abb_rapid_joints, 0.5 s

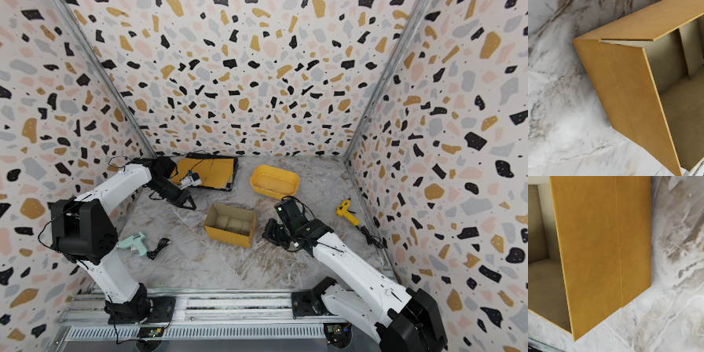R joints 32 62 42 -38 -19 57, 201 -115 137, 27 54 -80, -24 -76 -60, 0. L joints -7 109 89 -76 35 27, 323 171 140, -14 -56 -82, -50 -67 55, 0. Camera -62 -91 791, 64 -3 -77, -3 -100 2
T_ROB_R: MoveAbsJ [32.1,61.5,42.0,-37.7,-19.2,57.2], vmax, fine, tool0;
T_ROB_R: g_MoveTo 0.0;
T_ROB_L: MoveAbsJ [-6.7,109.2,89.3,-75.7,34.6,26.9], vmax, fine, tool0;
T_ROB_L: g_MoveTo 0.0;

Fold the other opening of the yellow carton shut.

T_ROB_L: MoveAbsJ [-4.7,107.8,86.2,-76.4,37.0,18.8], vmax, fine, tool0;
